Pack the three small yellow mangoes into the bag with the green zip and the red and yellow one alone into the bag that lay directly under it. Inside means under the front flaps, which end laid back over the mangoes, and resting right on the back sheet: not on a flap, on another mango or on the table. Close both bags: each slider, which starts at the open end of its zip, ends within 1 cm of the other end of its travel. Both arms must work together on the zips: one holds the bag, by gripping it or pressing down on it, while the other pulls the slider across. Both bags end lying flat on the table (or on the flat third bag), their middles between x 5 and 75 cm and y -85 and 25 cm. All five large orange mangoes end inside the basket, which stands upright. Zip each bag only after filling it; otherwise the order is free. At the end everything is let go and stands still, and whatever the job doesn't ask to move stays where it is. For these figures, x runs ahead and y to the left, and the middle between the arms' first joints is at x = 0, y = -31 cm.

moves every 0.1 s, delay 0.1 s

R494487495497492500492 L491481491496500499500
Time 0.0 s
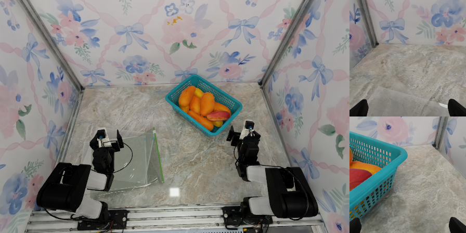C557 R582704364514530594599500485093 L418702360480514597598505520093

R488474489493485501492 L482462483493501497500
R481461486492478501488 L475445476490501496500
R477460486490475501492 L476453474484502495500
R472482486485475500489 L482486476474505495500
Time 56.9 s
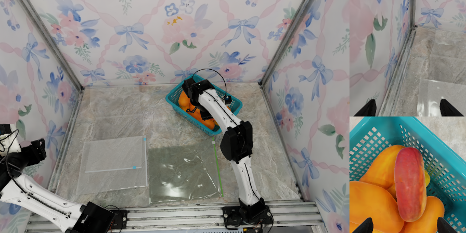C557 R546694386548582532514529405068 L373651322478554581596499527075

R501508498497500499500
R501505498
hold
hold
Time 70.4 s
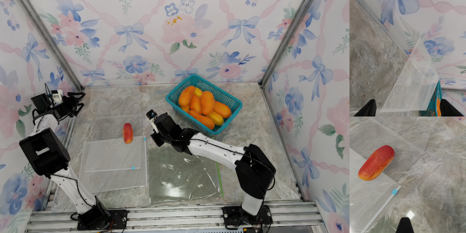C557 R477691356446567550570503572000 L380693405547534581540409515074

L504502513502502496500
L504503512502502496500
L503503510502502497500
L503501507
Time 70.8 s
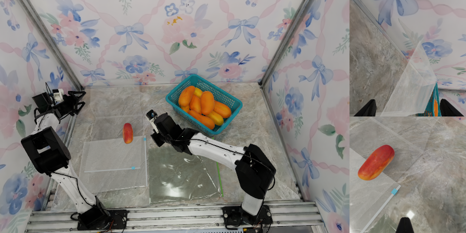C557 R477691356446567550570503572000 L380694407549532581537408514074

L503499506
L502499505
L502500505
L502500505
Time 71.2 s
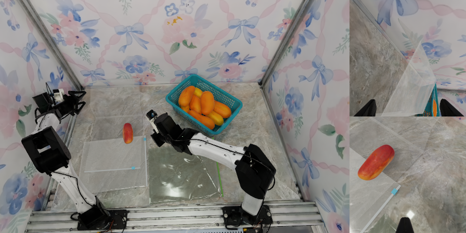C557 R477691356446567550570503572000 L380694408549531581536408514074

L502501504
L502501502
hold
hold
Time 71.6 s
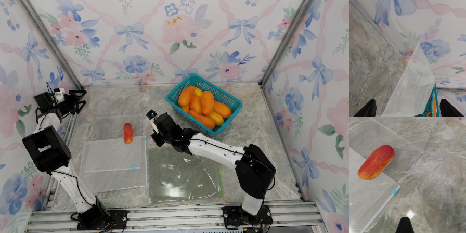C557 R477691356446567550570503572000 L381694409550530581536407512074

hold
hold
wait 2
L501500514502500499500
L501499529504501497500
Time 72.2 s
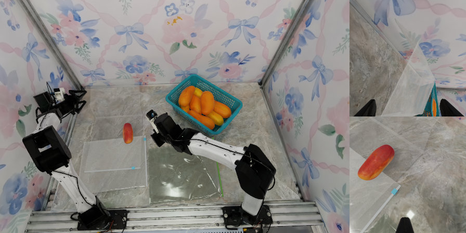C557 R477691356446567550570503572000 L381694409550529581536407511074

L503499541506502496500
L506499543506503494500
L511497535506507492500
L514494528506511490500
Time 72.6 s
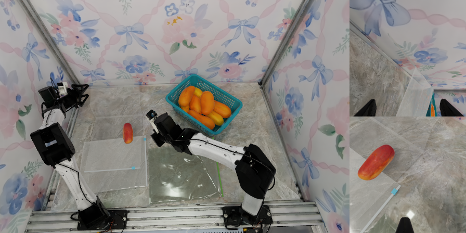C557 R477691356446567550570503572000 L382695424554522581532405504074

L518492520506515488500
L522492515506518487500
L522488504509518493493
L521484496513517499493
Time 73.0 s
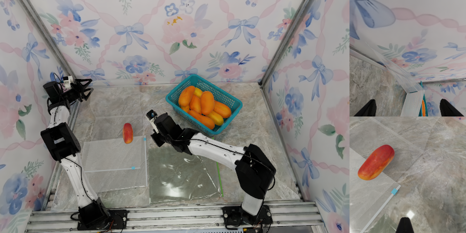C557 R477691356446567550570503572000 L385693431566510574523403493073

L517478487517514505489
L512471484522512509493
L508472479523509513494
L507470474524506515500
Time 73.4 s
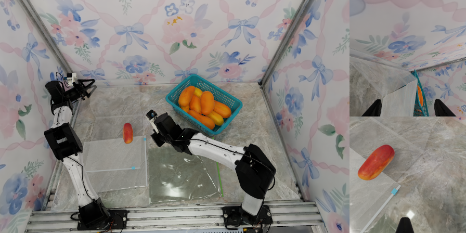C557 R477691356446567550570503572000 L391691429576502565523406476061

L505462471527504517500
L504451470531503520500
L502448467533501521495
L499454464532500521495
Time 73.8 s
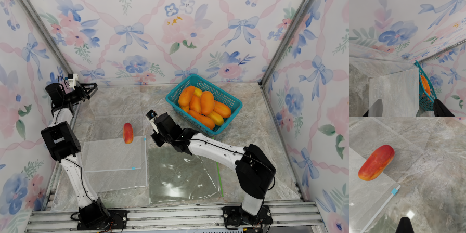C557 R477691356446567550570503572000 L395687422580501560532415458059

L497464458529497519500
L496471455527496519500
L497477462522496515500
L497479462519495514500
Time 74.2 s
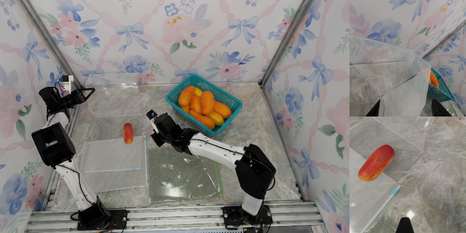C557 R477691356446567550570503572000 L396681409580500560544432442055

L498483459516494512500
L498487463512494510500
L497487462511494509500
L497490460509493508500
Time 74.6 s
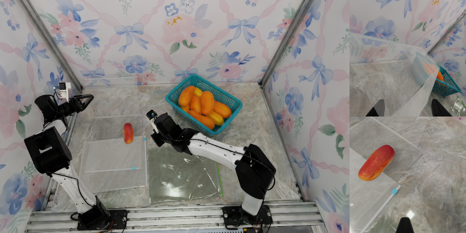C557 R477691356446567550570503572000 L397680398578501563552442437055

L498494463507494506500
L497495462506493506500
L498495460506493507500
L499496464505494506500
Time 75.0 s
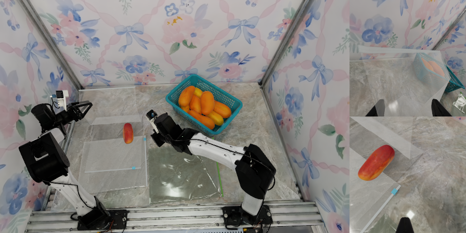C557 R477691356446567550570503572000 L397681387575501566557446437055

L499497462505493506500
L500502460504492506500
L501505463503493505500
L500503462504492506500
